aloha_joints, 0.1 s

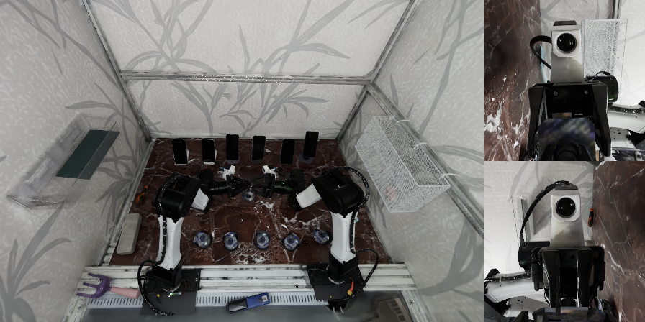R joints 22 120 43 77 -60 92, 340 -12 119, 15 99 0, -4 1 -100, 54. L joints -20 121 44 76 62 -90, 341 15 116, 12 -99 -1, 1 -1 100, 19. Camera -122 76 854, 63 -5 -78, -4 -100 3
[-0.357, 2.113, 0.769, 1.332, 1.086, -1.564, 0.20, 0.381, 2.100, 0.749, 1.352, -1.041, 1.604, 0.57]

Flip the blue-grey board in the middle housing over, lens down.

[-0.357, 2.105, 0.770, 1.328, 1.085, -1.561, 0.14, 0.381, 2.100, 0.749, 1.352, -1.041, 1.604, 0.45]
